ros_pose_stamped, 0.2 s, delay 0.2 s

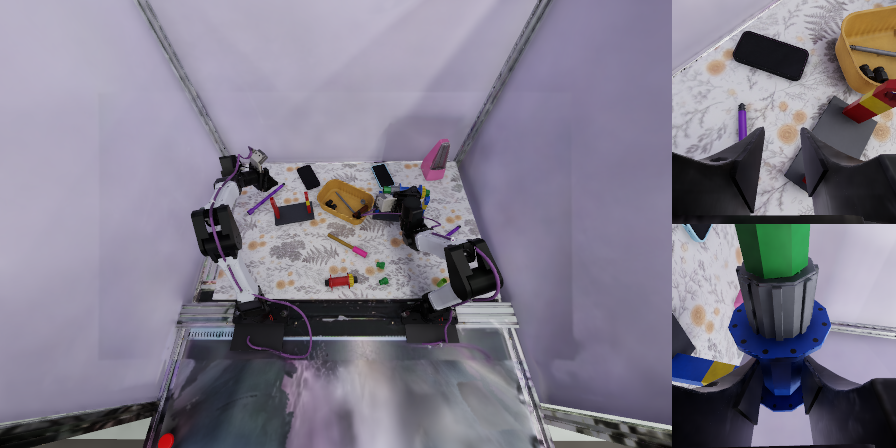R 429 -268 180, 97 -5 -22, 22 -3 97, 34. L 512 296 161, 63 -66 -41, -70 -71 6, 37. Camera -174 11 958, 51 2 -86, 1 -100 -2
right_pose: {position: {x: 0.4291, y: -0.2682, z: 0.1798}, orientation: {x: 0.573, y: 0.532, z: 0.433, w: 0.449}}
right_gripper: {position: 0.0337}
left_pose: {position: {x: 0.5122, y: 0.2962, z: 0.1606}, orientation: {x: 0.782, y: -0.306, z: 0.492, w: 0.230}}
left_gripper: {position: 0.0375}

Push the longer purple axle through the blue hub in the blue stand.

right_pose: {position: {x: 0.4436, y: -0.2738, z: 0.1634}, orientation: {x: 0.585, y: 0.538, z: 0.413, w: 0.445}}
right_gripper: {position: 0.0000}
left_pose: {position: {x: 0.5291, y: 0.3364, z: 0.1297}, orientation: {x: 0.768, y: -0.288, z: 0.531, w: 0.211}}
left_gripper: {position: 0.0364}
